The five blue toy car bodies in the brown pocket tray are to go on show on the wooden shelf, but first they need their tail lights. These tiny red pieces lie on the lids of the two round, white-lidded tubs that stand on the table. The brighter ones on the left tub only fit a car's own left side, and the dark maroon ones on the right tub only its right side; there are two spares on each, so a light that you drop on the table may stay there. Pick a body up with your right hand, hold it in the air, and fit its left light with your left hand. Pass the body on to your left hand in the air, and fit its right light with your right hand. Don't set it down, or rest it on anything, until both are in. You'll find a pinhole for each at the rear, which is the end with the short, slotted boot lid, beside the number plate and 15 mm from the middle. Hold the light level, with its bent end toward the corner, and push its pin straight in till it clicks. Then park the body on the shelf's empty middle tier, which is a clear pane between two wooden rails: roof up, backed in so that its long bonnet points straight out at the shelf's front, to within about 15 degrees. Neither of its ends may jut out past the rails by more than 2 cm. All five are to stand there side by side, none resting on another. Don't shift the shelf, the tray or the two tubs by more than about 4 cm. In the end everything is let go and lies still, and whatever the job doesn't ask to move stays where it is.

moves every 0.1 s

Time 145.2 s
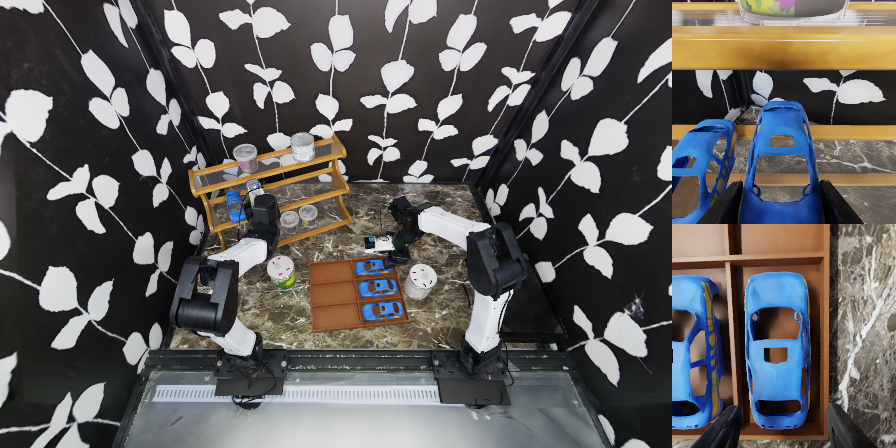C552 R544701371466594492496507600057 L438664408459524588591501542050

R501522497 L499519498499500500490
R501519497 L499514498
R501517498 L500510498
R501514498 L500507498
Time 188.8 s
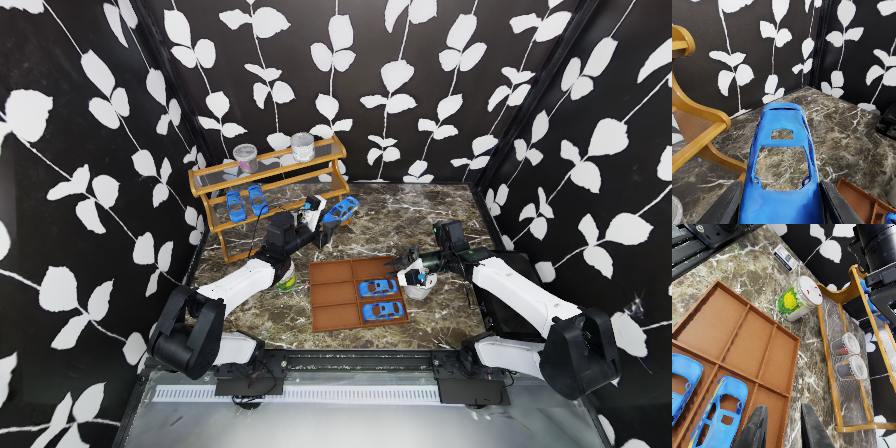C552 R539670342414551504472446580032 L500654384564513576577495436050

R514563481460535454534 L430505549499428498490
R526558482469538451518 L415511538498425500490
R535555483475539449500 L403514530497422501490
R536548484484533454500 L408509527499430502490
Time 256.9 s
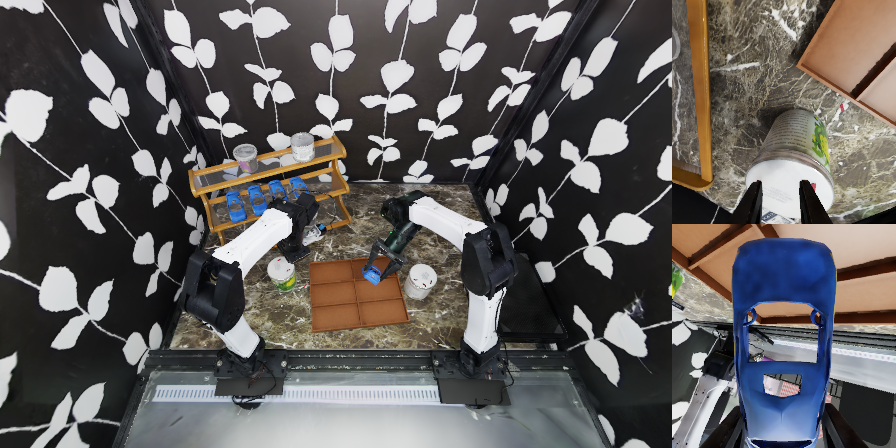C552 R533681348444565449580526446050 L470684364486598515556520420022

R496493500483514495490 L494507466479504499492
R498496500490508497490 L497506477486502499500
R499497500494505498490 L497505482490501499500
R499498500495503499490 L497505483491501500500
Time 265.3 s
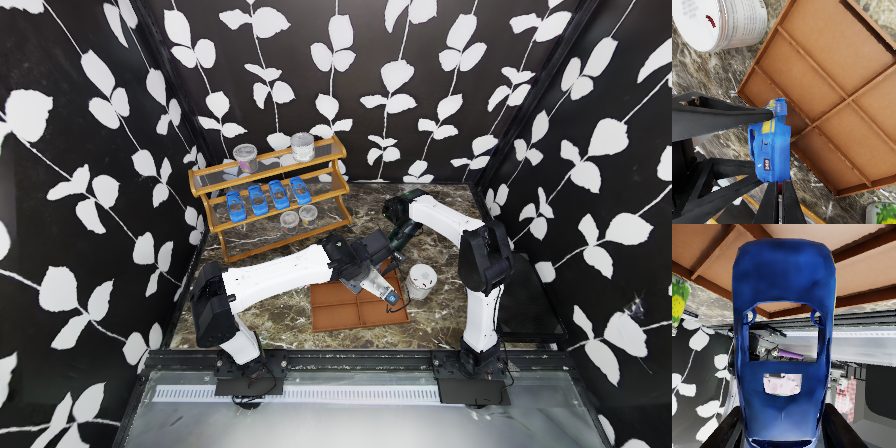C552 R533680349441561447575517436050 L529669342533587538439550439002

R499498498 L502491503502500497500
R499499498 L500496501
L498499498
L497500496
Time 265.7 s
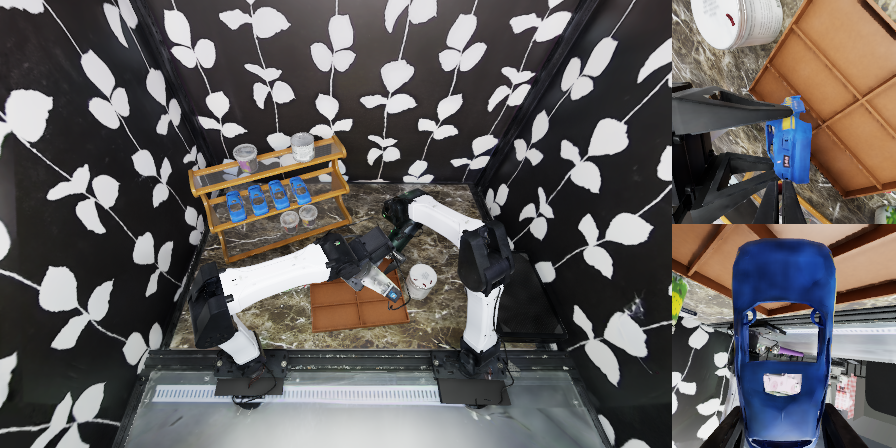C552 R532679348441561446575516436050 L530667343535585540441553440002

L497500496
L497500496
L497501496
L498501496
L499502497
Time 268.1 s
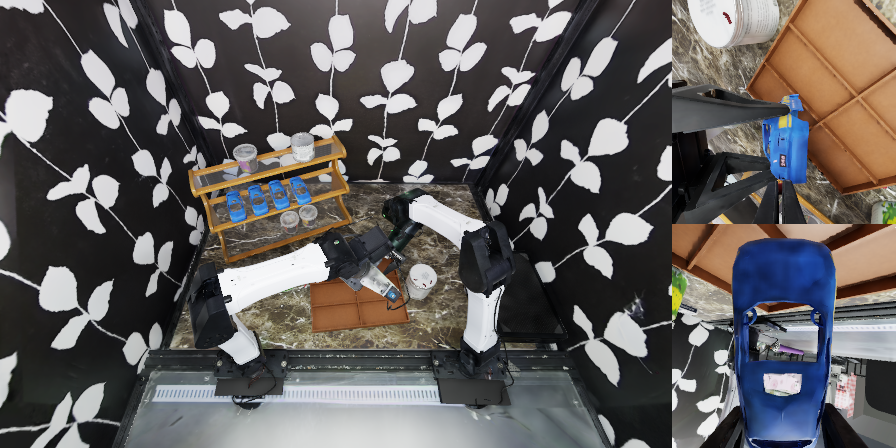C552 R532678347441560446575517436050 L529667343534585539440552439002

R502496495 L504509501
R503496496 L504509501
R502496496 L503509502
R502496496 L503508501
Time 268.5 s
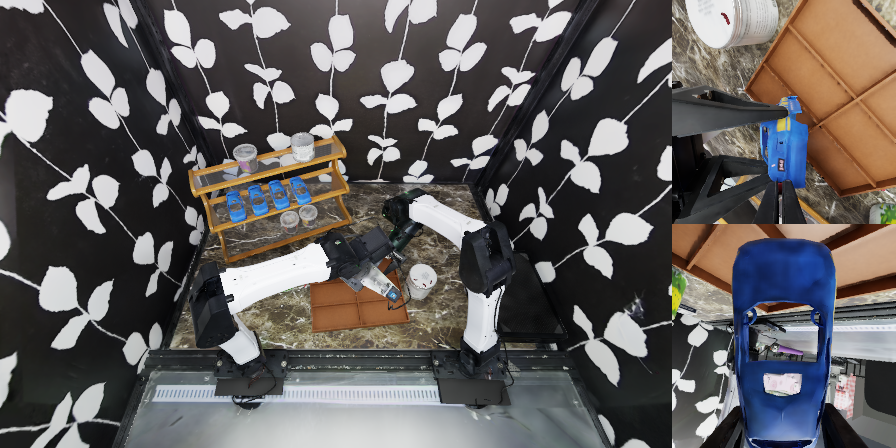C552 R532678347441561446575516436050 L529668343534586539441552438002

R502496496 L503505501
R501495496 L502504500
R500495496 L501503500
R500496497 L501503500
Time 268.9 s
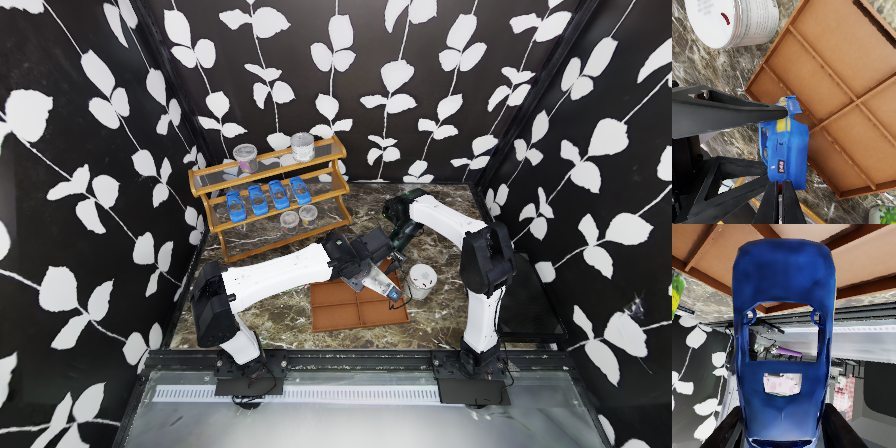C552 R533678347442561446576516437050 L529668343534586539441551438002

R500496497 L501503501
R500496497 L501503501
R499496497 L500502501
R499497498 L500501500
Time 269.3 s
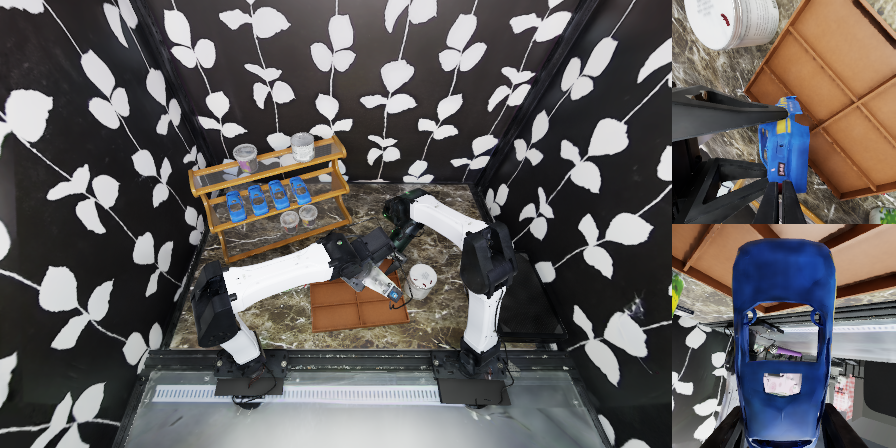C552 R533678346442561446576516436050 L530669343534586538441551438002

R499497498
R499497498
R499497499
R499497499
R499497499
R499497499
R499498499
R499498499
R499498499
R499498499 L500502500500500501511
R500499500499500500490 L500502499500500501511
R500500500 L499502499500500501508
R500502501500500499490 L495504497
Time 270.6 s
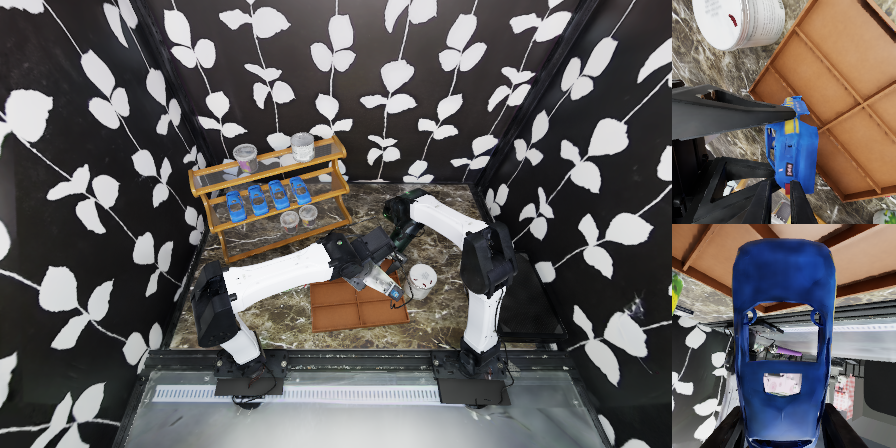C552 R533678346442561446576515436050 L531668344535585540442553438012

R501505504501500498490 L494503497
R501509507502500497490 L493501496
R501509507502500498490 L493501496499500502505
R500509507502500498490 L493500497499500502505
R500509507502500498490 L492500496
R500509507502500498490 L491501495499500503500
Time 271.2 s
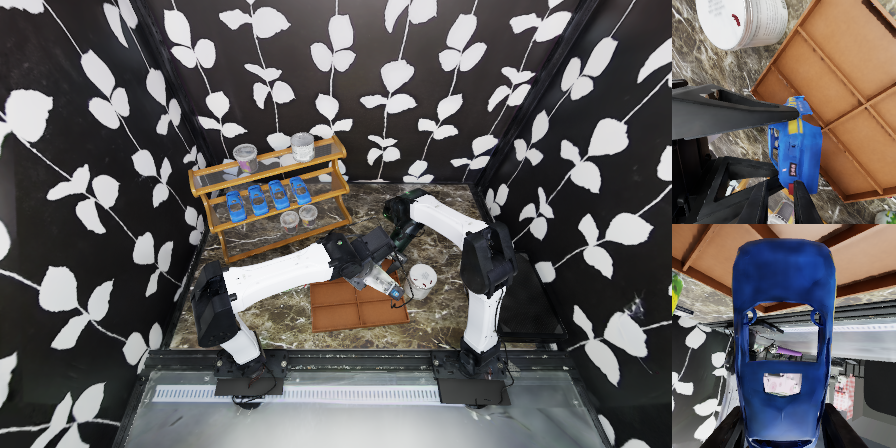C552 R533678346442561446576515436050 L531668344536584540443554438016

R500509507502500498490 L492501495499500503500
R500509507502500498490 L491501496499500503500
R500509507502500498490 L492501495498500503500
R500509507 L492501495498500503500
R500508507 L492501495498500503500
R500508507503500499490 L493500496
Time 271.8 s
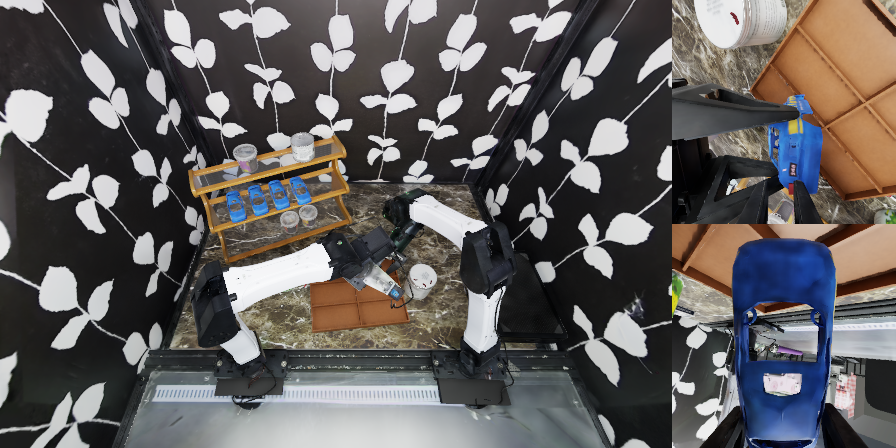C552 R533678346442561446575515436050 L530668344535585540442553438016

R501508507503500498490 L494500496
R502507506504500498490 L496499497
R502506506504500499490 L497498497
R503506506504499499490 L497498497
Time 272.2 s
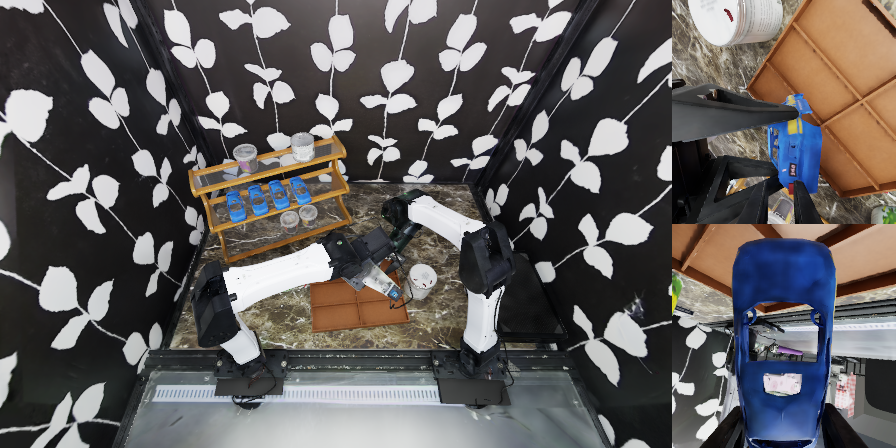C552 R532678346442561446575514436050 L530668344534585540442552438016

R503506506503499499490 L498498497
R503505505503499498490 L498498497
R503505505503500498490 L498499497
R503505505503500498490 L498498497
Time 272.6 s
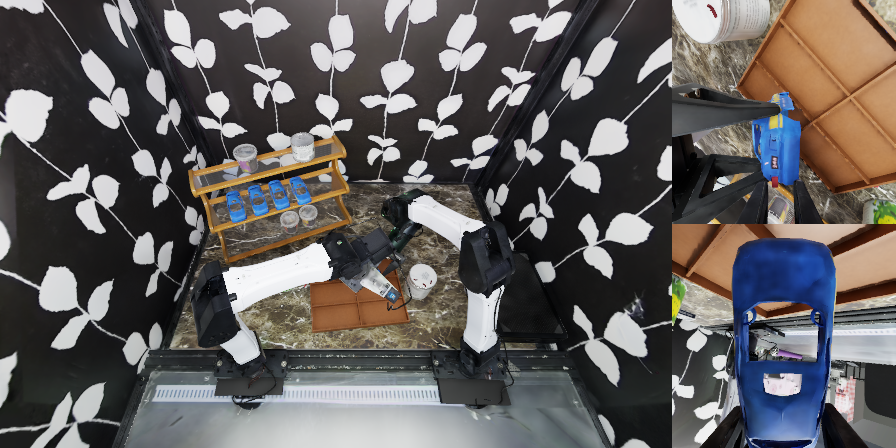C552 R532680348442563448575516436049 L527670342530588537439547436017

R502502501 L504495501501501497500
R500499495 L511491506504500494500
R499497493497499500490 L512492508505500493500
R499497493497499500490 L512493508504500494500
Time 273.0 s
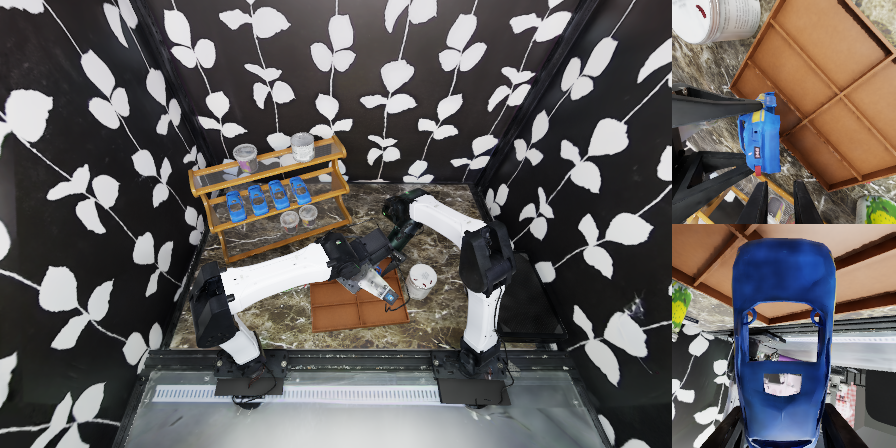C552 R533680349443564449575517436049 L527669341530588536439547436017

R500497494 L511494507504500495500
R500497495 L507496505503500497500
R499498496 L505497504502500498500
R499498497 L502499502
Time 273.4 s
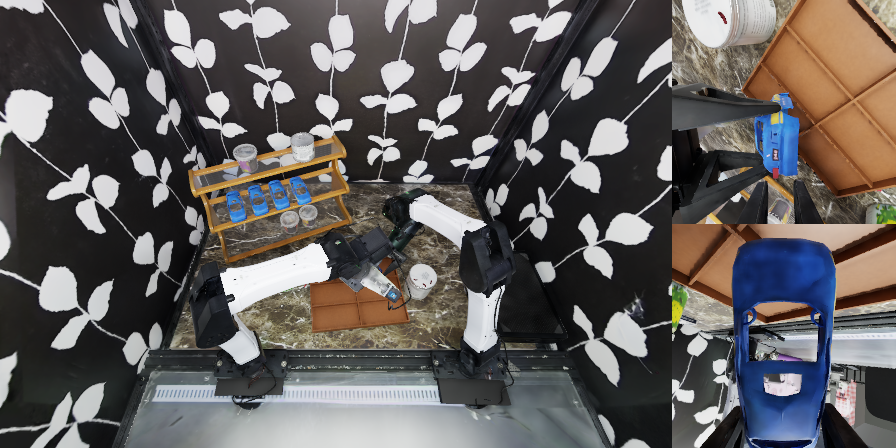C552 R534680348443564448575515436049 L529668343534586538441551437017

R498499498
R498499498
R498499499
R498499499
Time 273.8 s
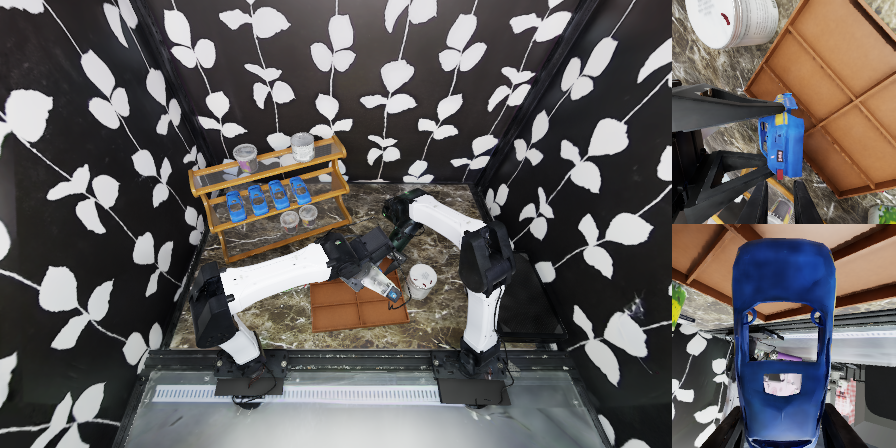C552 R533680348443564448575515436049 L529668343534586538441551438017

hold
hold
hold
hold
hold
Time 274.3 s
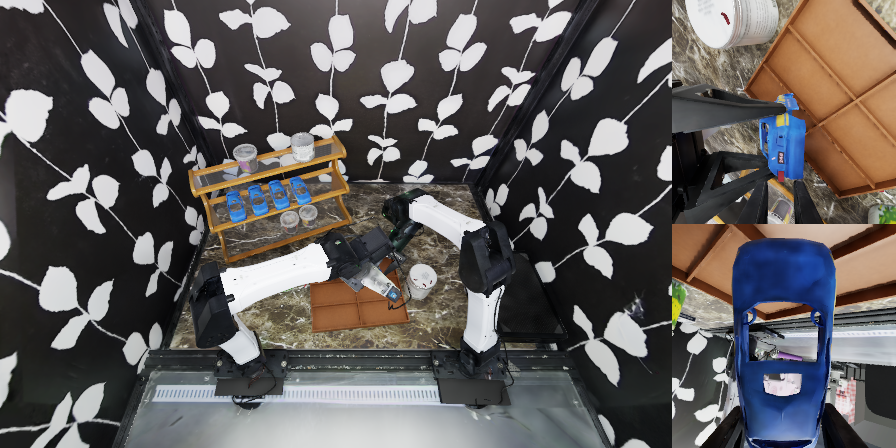C552 R533680348443563447575515436049 L529668343534586539441552438017

R500499500500500501490 L500500500500500500483
R499497499500500502490 L500500501501500500483
R499498499
R499498499
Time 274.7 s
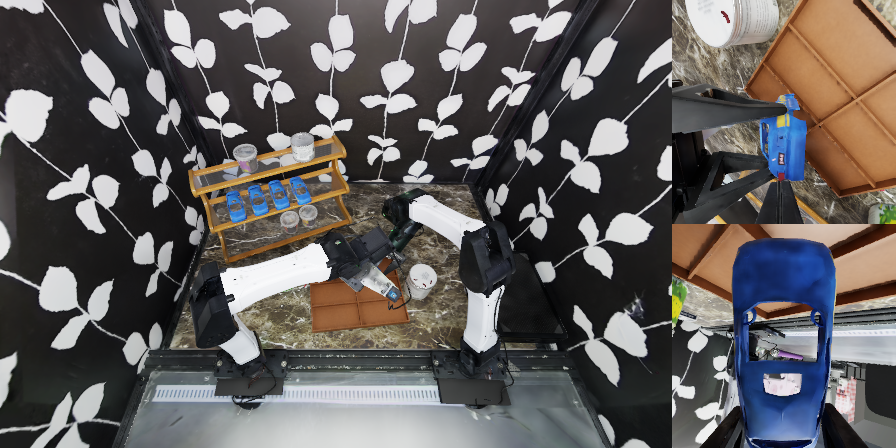C552 R533679348442562447575516436049 L529668343534586539441552438000

R499497498499500502490
R499495497 L501501500
R499493495498500503490 L502502500
R500492494497500503490 L502502501
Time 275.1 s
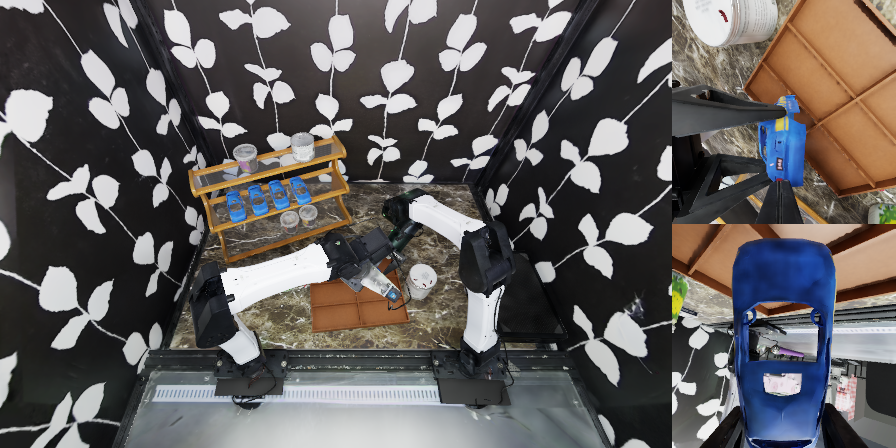C552 R532679347441561447575516436049 L529668343534586539441552438000

R500492494498500502490 L502502501
R500492494498500502490 L502501501500500500500
R500492495 L502501501
R500493496 L502501501
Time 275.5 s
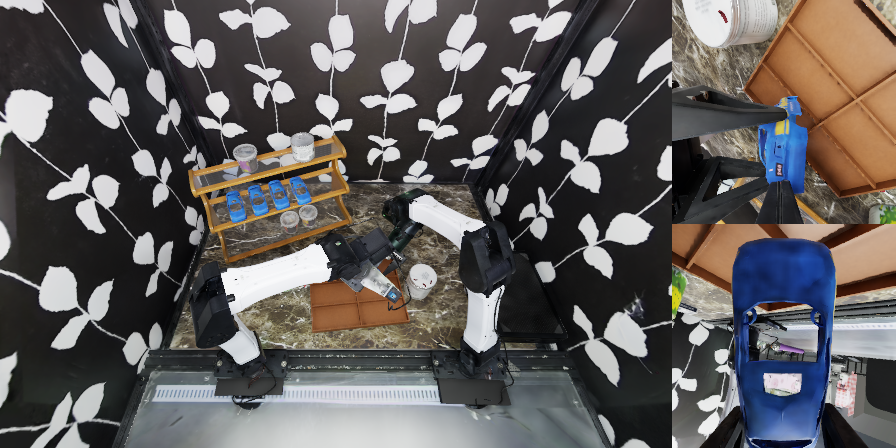C552 R532678347440559446575516436049 L529669343534586539441552438000

R501494496 L502501501
R501494496 L502501501
R501498499500500500490 L502500501
R502502501502500498490 L501499500
R503504503502500498490
R503506504503500497490 L500498500
R502505504502500497490 L500497500500500500514
R502505504502500498490 L500497500500500500512
R502505504502500498490 L499498500499500500509
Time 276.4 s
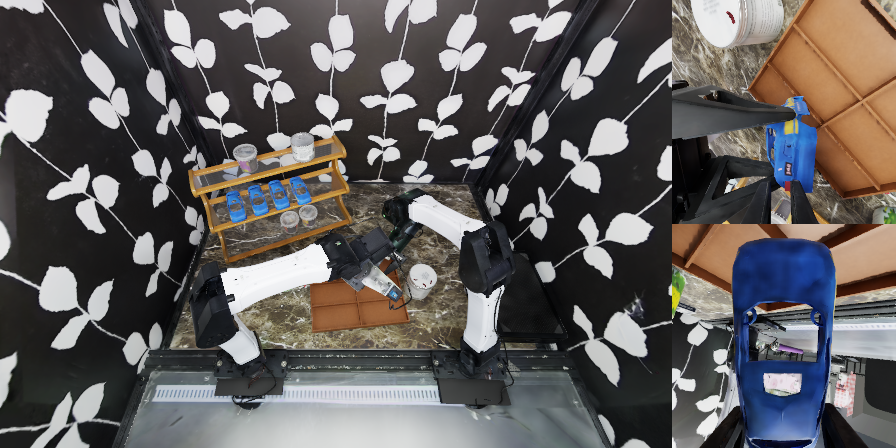C552 R532678347441559446575516436049 L530668344535585540442553439012

R502505504 L497500497
R502504504 L497500497
R502504504 L497500498
R502504504 L497500498
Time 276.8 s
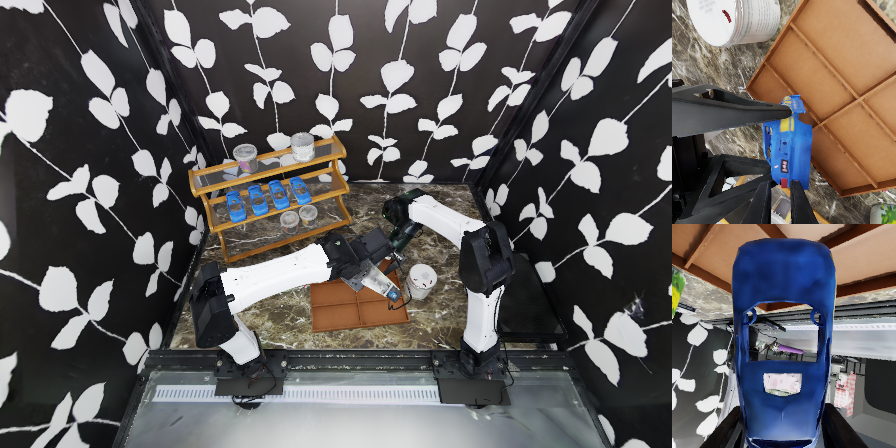C552 R532678347441560446575516436049 L529668343533585540441552438012

R502504504
R501504504
R501503503 L503498501
R500502502 L503498501
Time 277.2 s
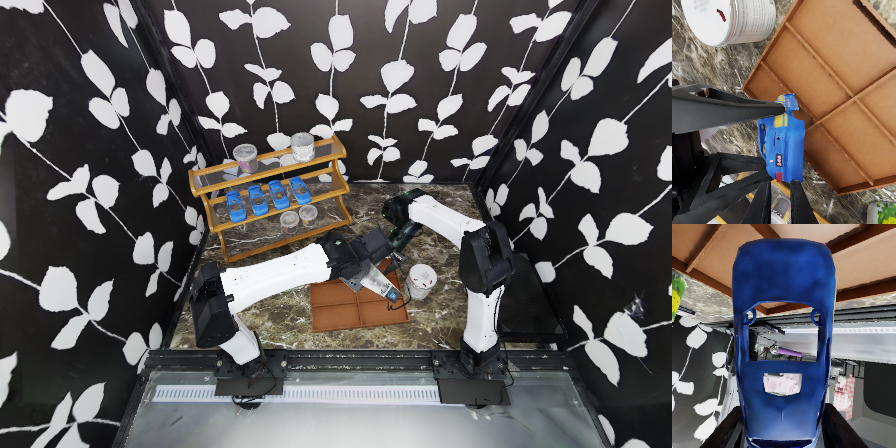C552 R532679347442561446576516437049 L528668343533586539440551438012

L502499501
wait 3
L499499499500500500500
L496499497500499501500
R500500500501500501490 L492492492499500502500
R500501501502499501490 L488485488498500503500
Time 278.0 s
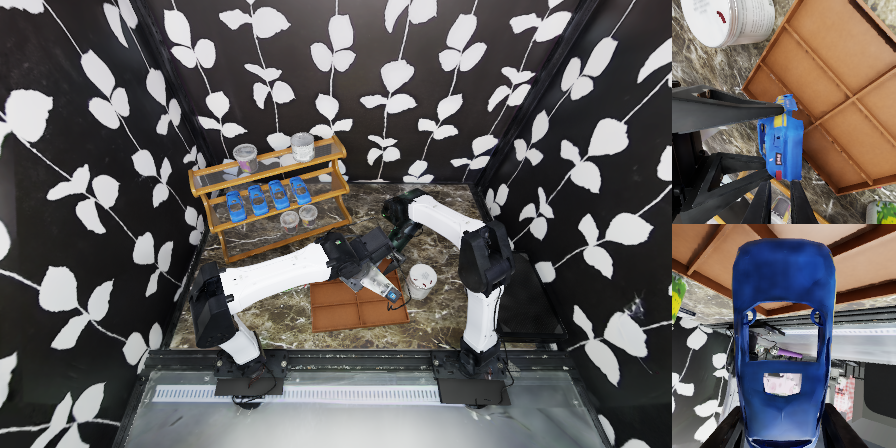C552 R532679348442561447576517437049 L528667342533587538440550438012

R503502504518488507490 L486480486489501497500
R505503506534476513490 L484478485481503492500
R507500507548466518490 L479486491474502487500
R509494506556459521490 L476492498470501485500
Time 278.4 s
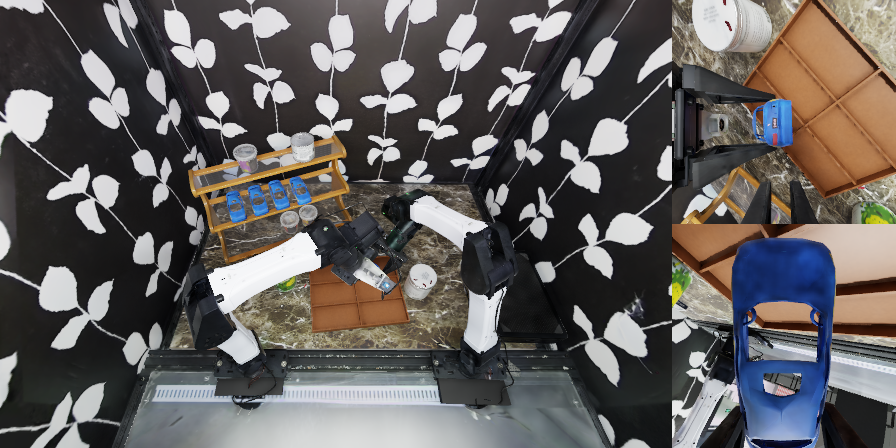C552 R533681350445569454583539459049 L524662342539589524445544429012

R508489505560455520490 L478495498469501482500
R505489506562452518490 L482497496468502480500
R504491507561450515490 L485494494469502476500
R502492509561449513490 L486493493469502473500
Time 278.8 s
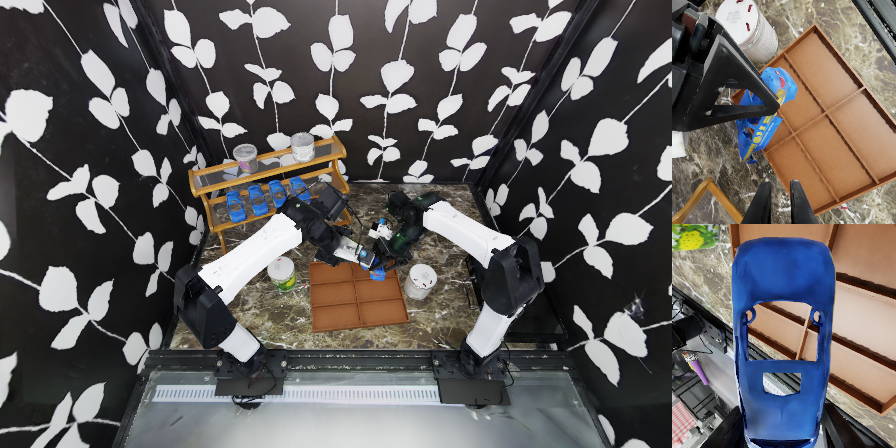C552 R534676351448581472578558524049 L516660349557582504458533416012

R501490511562448510490 L485491493469501470540
R501488513563448508490 L484487494469500467540
R500484515563448505490 L484483502471495464540
R499481516563449503490 L483480510473491461523
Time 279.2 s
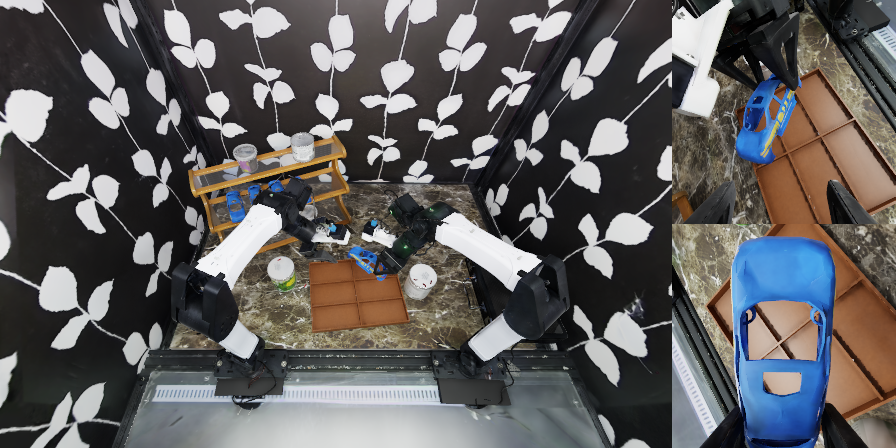C552 R534673350451587493547533582049 L507656354579561492474521406067

R499482512551459502490 L498491512478490468513
R499484506539469501490 L513503513484490475500
R498488506526481501490 L530509502489495483500
R497492505517489502490 L537508495493498488500
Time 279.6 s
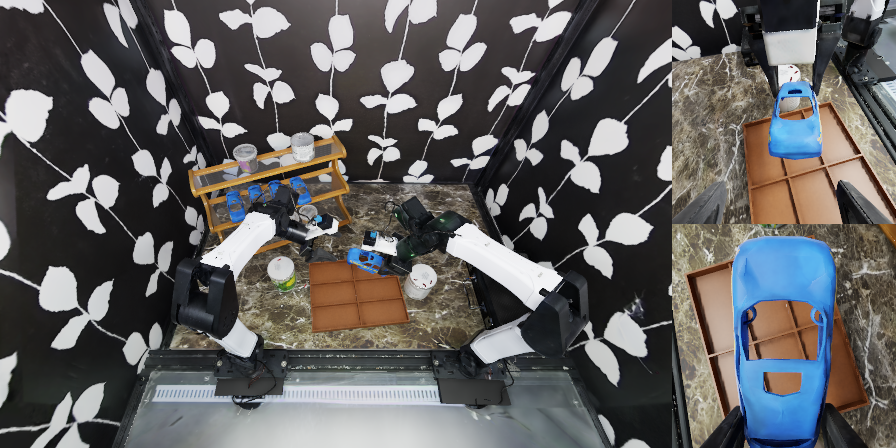C552 R535669350452587506521504598049 L509660358591542493488509401074

R496493505511494502490 L538501490496500491500
R496493504509496503490 L534497488498501493500
R496493503508497503490 L524496490499500495500
R496492503507497504490 L518498491499500496500
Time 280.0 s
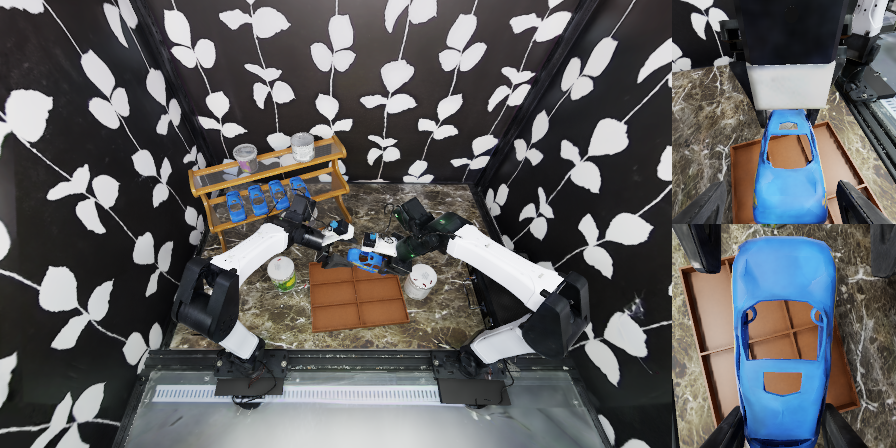C552 R534669350451587509518500598049 L520662355592537490487507401074

R496493502506498503490 L511499493
R497494502504499502490 L507500494
R498498501 L503499495
L500499495
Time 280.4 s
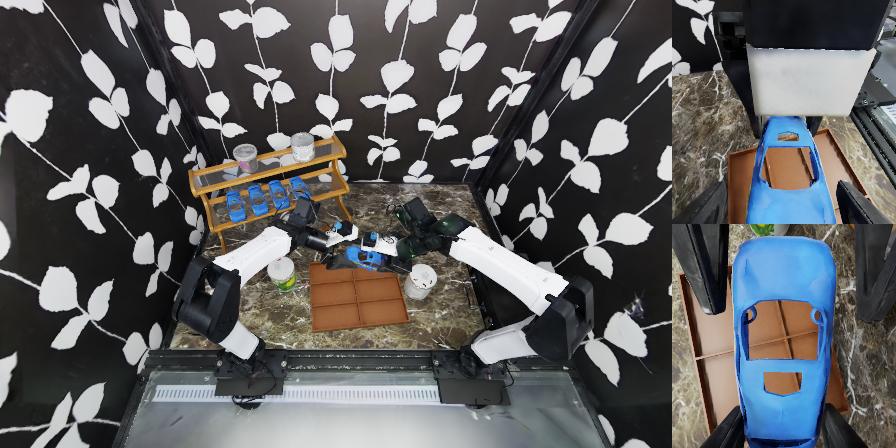C552 R533668351449585512516496599049 L522662355593535490487506401074

L499500495
L499500495
L499500495
L499501494
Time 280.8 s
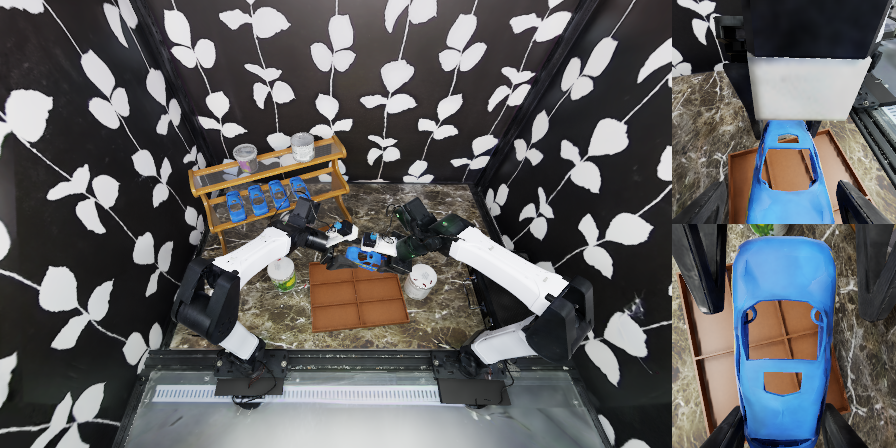C552 R534668351449585512516496599049 L522662355593535491487507401074

L499500495
L499500497
hold
hold
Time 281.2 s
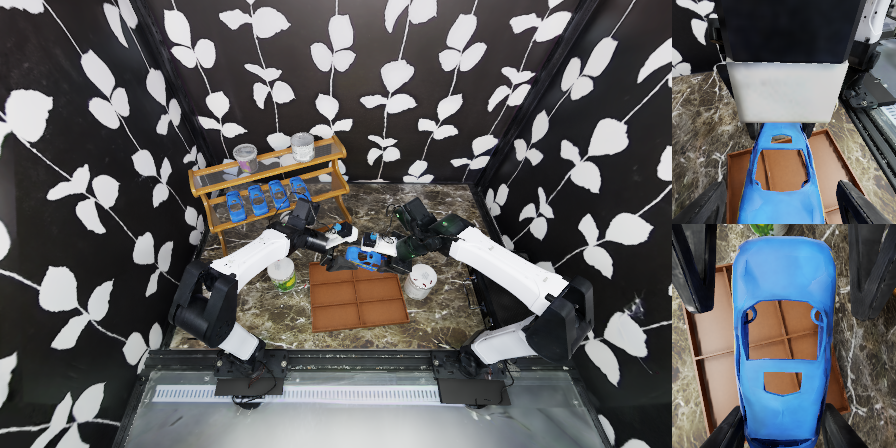C552 R534668351449585512516496599049 L522662354593535491488507401074

hold
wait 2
L500500500500500500460
L500500500500500500460
L500500500500500500460
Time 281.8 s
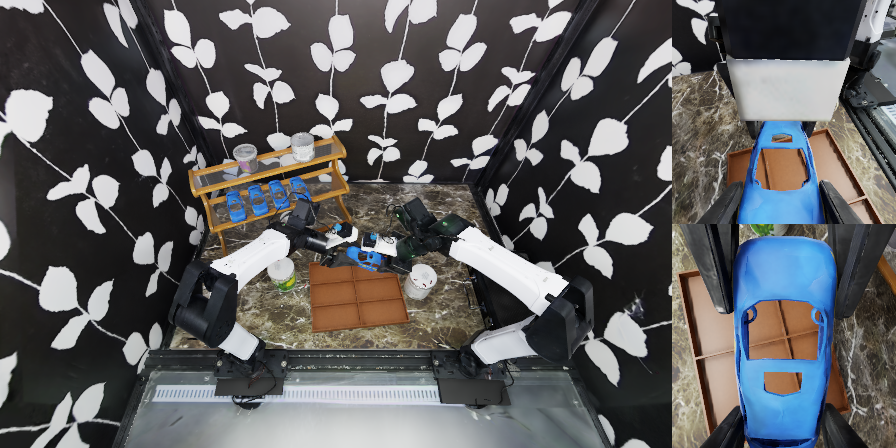C552 R534668351449585512516496599049 L522662354593535491488507401050

L500500500500500500460
L500500500500500500460
L500500500500500500460
R500500500500500500517
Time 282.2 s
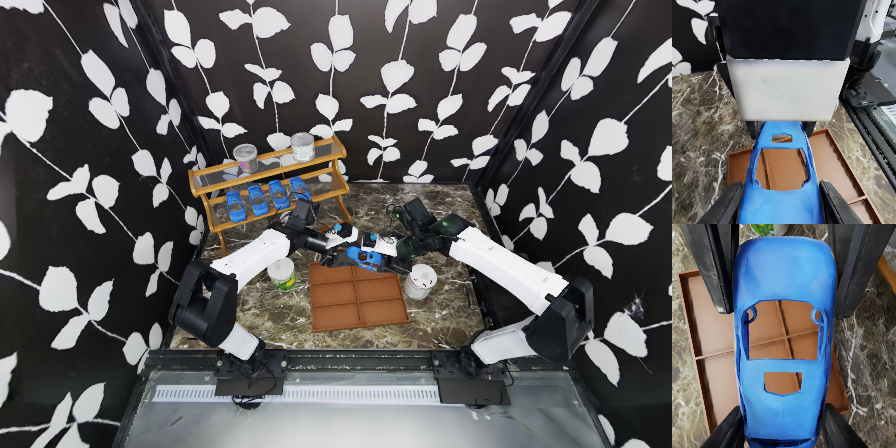C552 R534668351449585512516496599050 L522662354593535491488507401050

R500500500500500500517
R500500500500500500515
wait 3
R503499498499499500500
R505499496
R512495493498498499500
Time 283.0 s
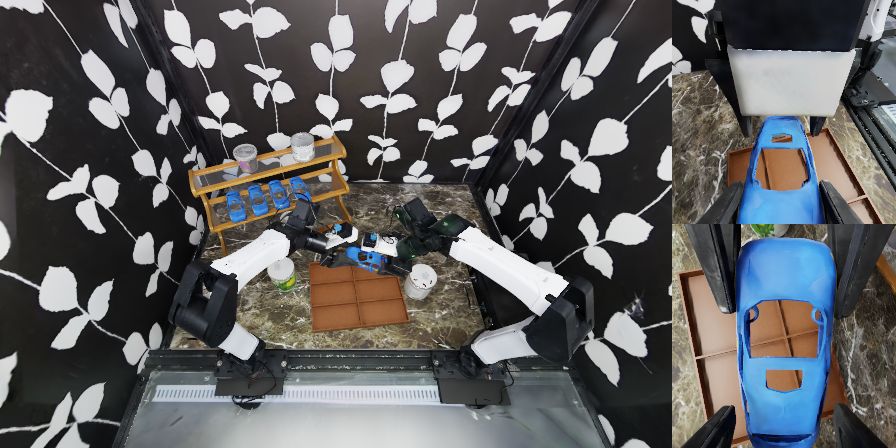C552 R534667351449585512516495599065 L522662354593536491488507401050

R518491490497498499500
R528486487495500498500 L502496501499500498490
R535480487494502497500 L503493502498500497490
R548486493488521492500 L500483499492498490490
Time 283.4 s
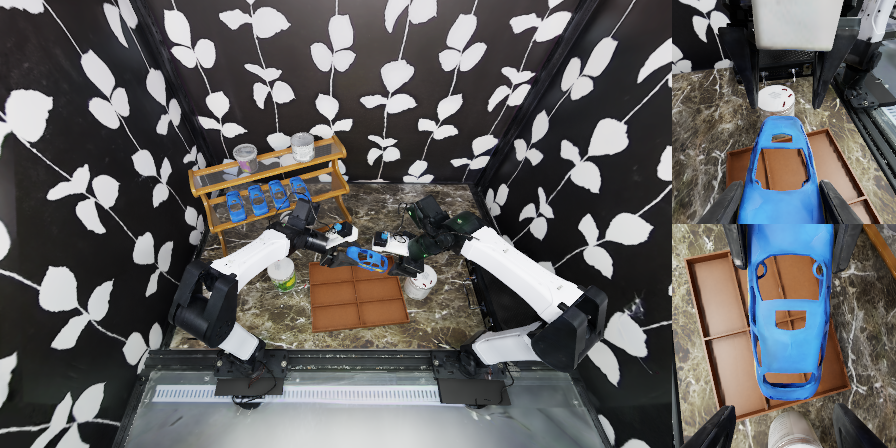C552 R542664349452587511519498598065 L522662354593535492489505401050

R559495498482538486500 L497474495485496482490
R560515498476550480500 L491465486483498477490
R557529497474555476500 L487456483485500474490
R550541489474547471500 L486441486496501474490
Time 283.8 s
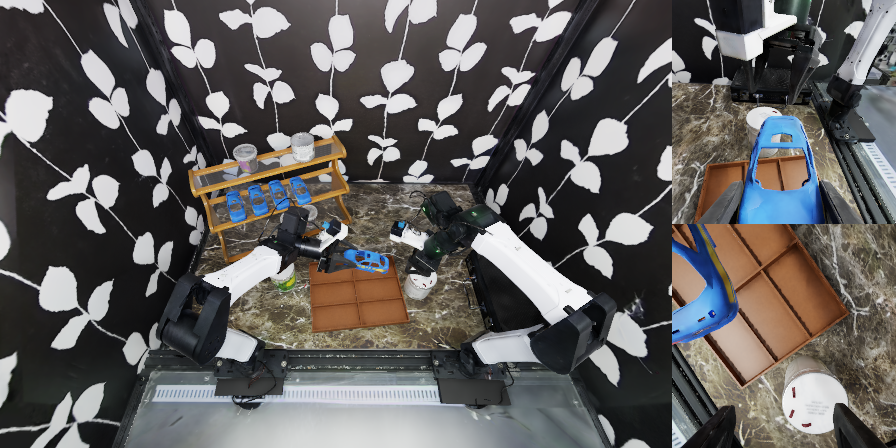C552 R557667350472595511558508581065 L519657349598516492494488401050

R547547484474539467500 L485432487505501475490
R540544481478528470460 L486433490511500479490
R534539479482520473460 L486441491513499482490
R524530481487511481471 L490462494510499489490
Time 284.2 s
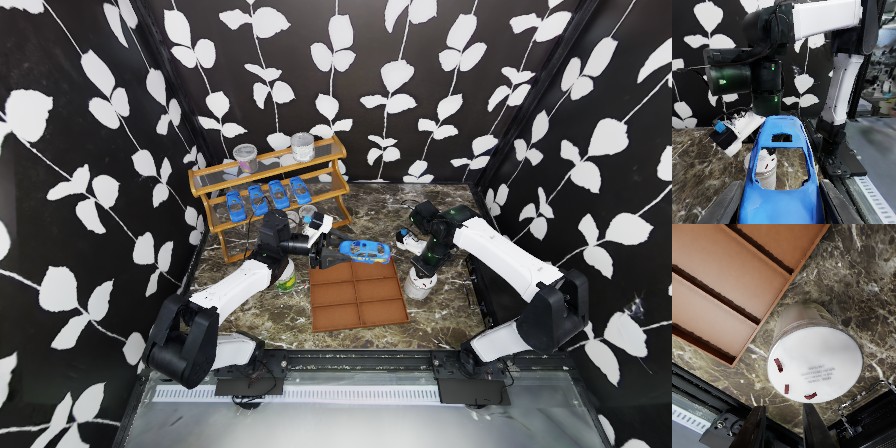C552 R567679348498600497579503561024 L514639345600496492492497400050

R516524485490506487492 L493479498506498493490
R512518489493504491500 L496490501503498496490
R509514492494502493500 L497496504502497498490
R506510494495502495500 L498497505501497499490
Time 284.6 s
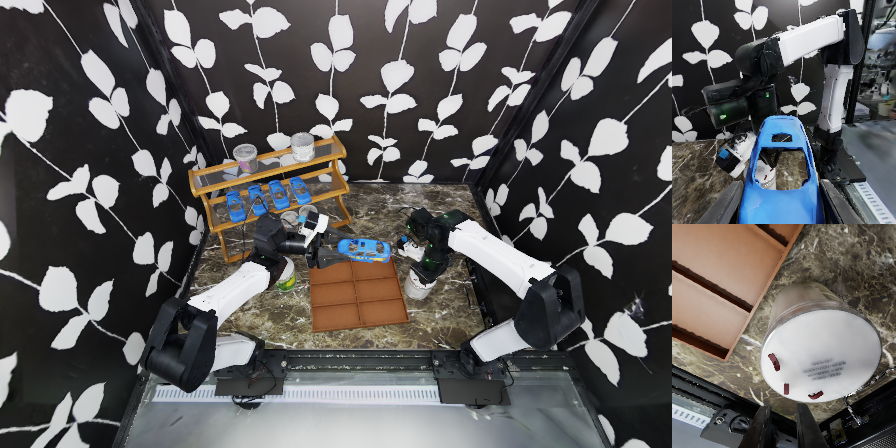C552 R569684346504600493581501558018 L514636344599493490490500400050

R505508496496501496500 L498498506501497499490
R505507496496501496500 L498498506501497499490
R505507495496501496500 L499498505501497499490
R505506495496501496500 L500499504
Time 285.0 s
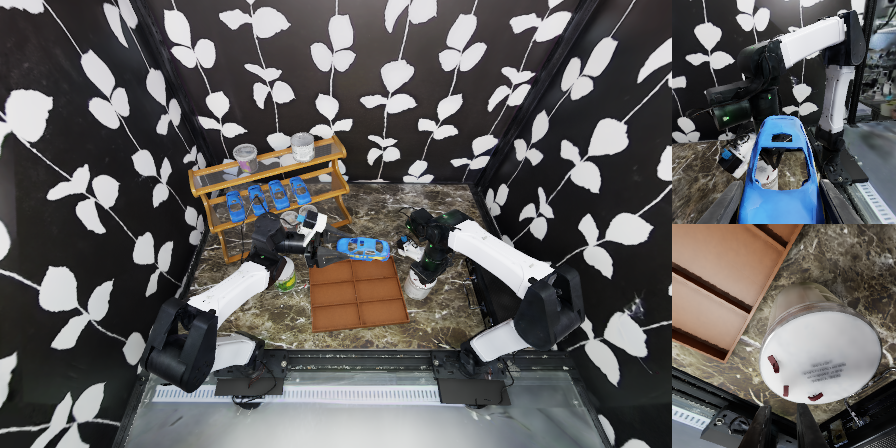C552 R569684346504600493581501558018 L513635344599492491491501400050

R505506495496501496500 L500500503
R505505496496501496500 L500500503
R504503496497500497500 L500500503
R503501496497500498500 L500501502
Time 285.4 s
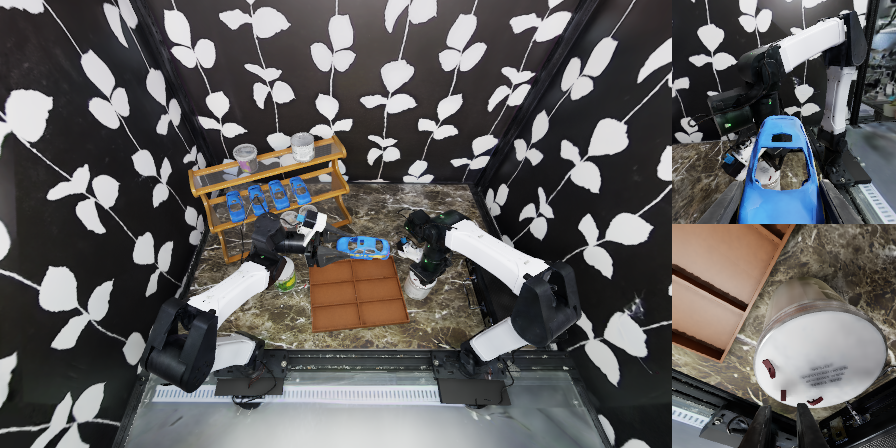C552 R570686345506599491582500557018 L513635345599492493493501400050

R502500496
R501500497
hold
hold
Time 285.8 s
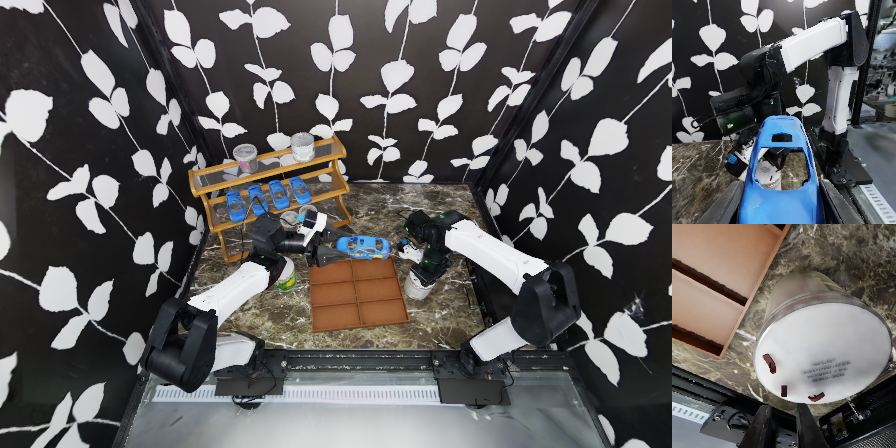C552 R570686344507599489582500557018 L513635345599492493493501400050

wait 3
R500502501
R500505501498500499500
R500509501497500498500
R500511501496500498500
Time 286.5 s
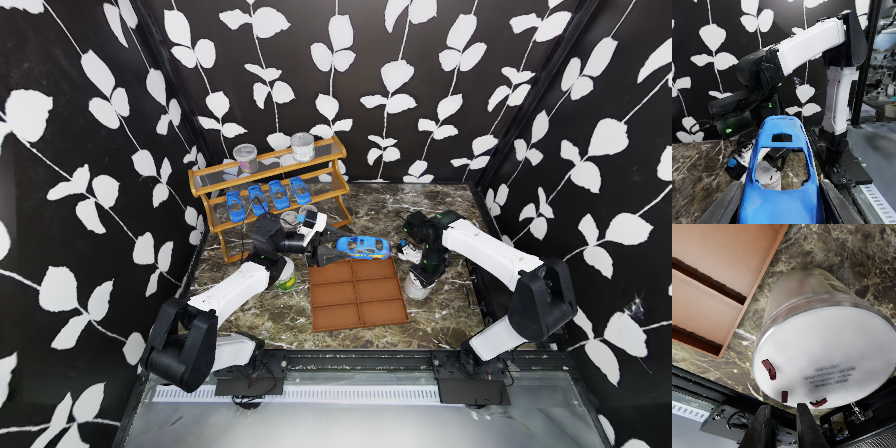C552 R570687344509599486582501557018 L513635345599492493493501400050

R500509501497500498500
R499506502
R499504502
R499502502
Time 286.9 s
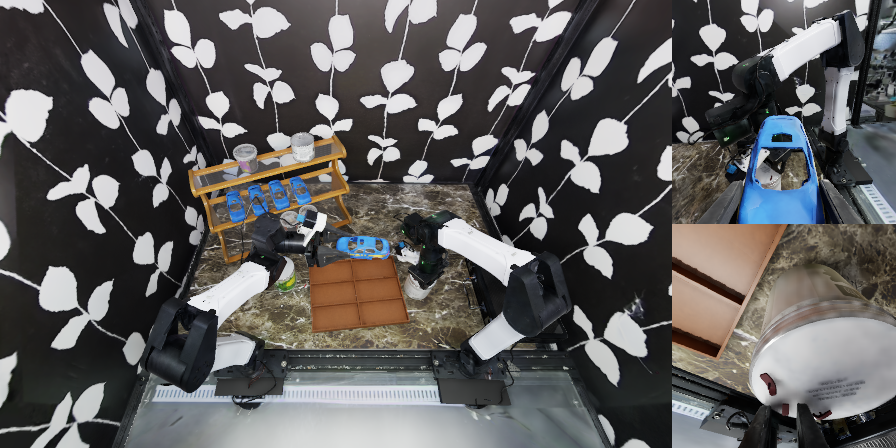C552 R570689344511598483582501557018 L513635345599492493493501400050

R500501502
R500502502
R500501502
R500501502
R500501502
R500501502
R500501502
R500501502
R500501502
R499501502
R500501502
R500500501500500500500
R500500499
R500500499499500500495
R500500499499500500495
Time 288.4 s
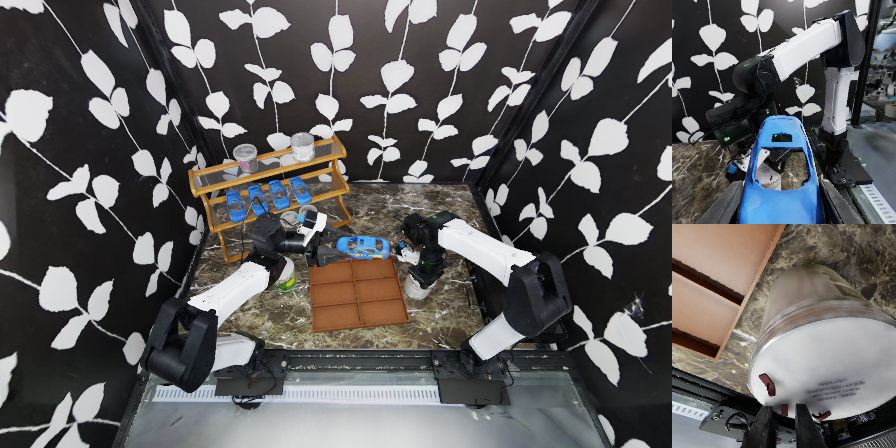C552 R571689344511598483582501558015 L513635345599492493493501400050

R500500499499500500494
R499500499499500500495
R499500499499500501495
R499500499499500501495
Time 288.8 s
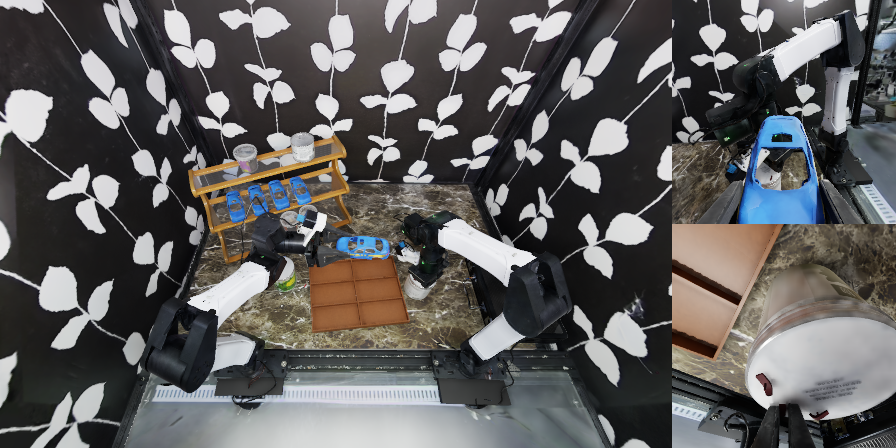C552 R571689344511598484582500558006 L513635345599492493493501400050

R499500499499500501495
R498500499
R498500499
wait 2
R499496499501500502507
R499492499502500502500
R500489497
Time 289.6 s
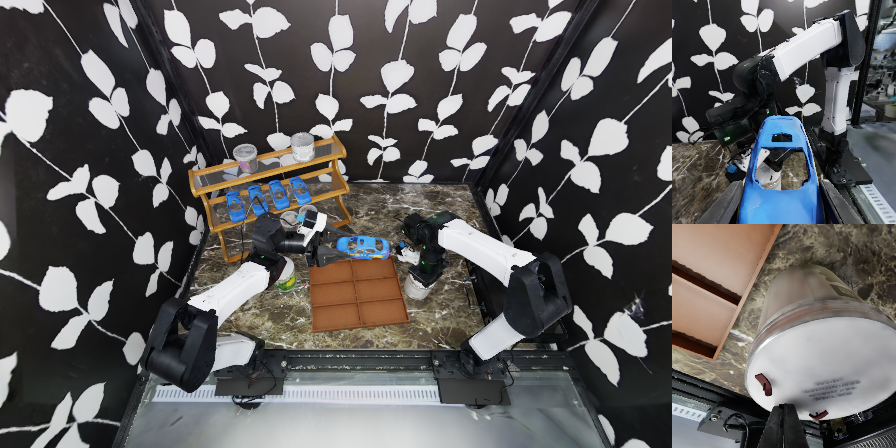C552 R571689345511598484582500558002 L513635345599492493493501400050

R501487494500500501500
R488480500502493514500
R475474507504485527500
R465466516514475543500
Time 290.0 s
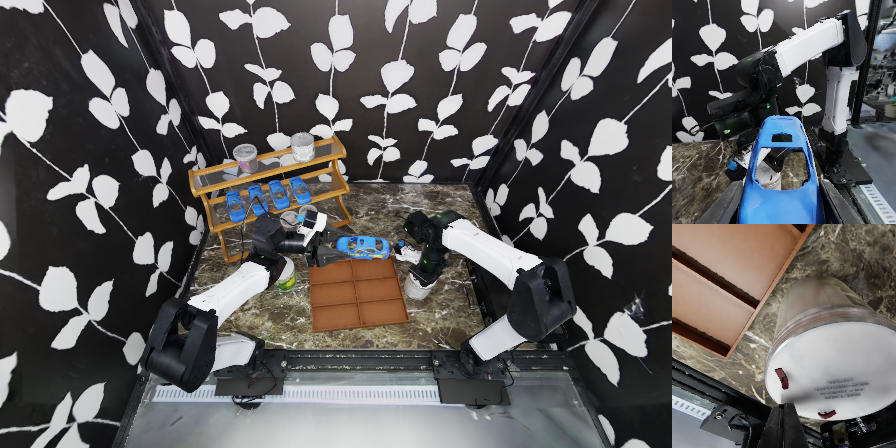C552 R568687345499599486577510563002 L513635345599492493493501400050

R461461525523468554500
R462455526534462555500
R462453523540458552500
R463449520547455546500
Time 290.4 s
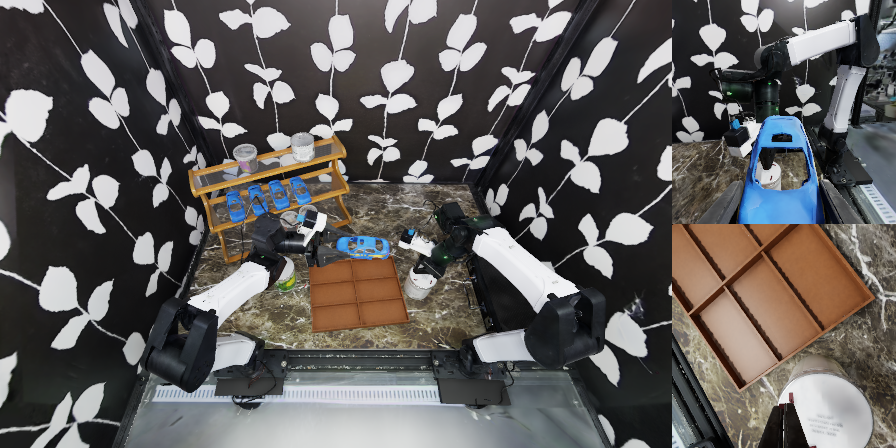C552 R561676351453588505547521586002 L513635345599492493493501400050

R465443519554455542500
R471438513560457537500
R475434508564459534500
R480430502568461529500
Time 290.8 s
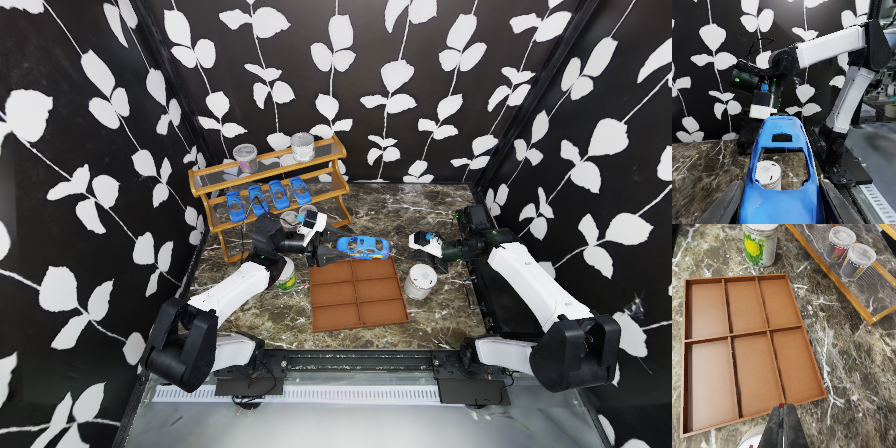C552 R556663353422559520511482598002 L513635345599492493493501400050

R484429497571463526500
R489428490574465522500
R493429483577466519500
R496432477578469516500
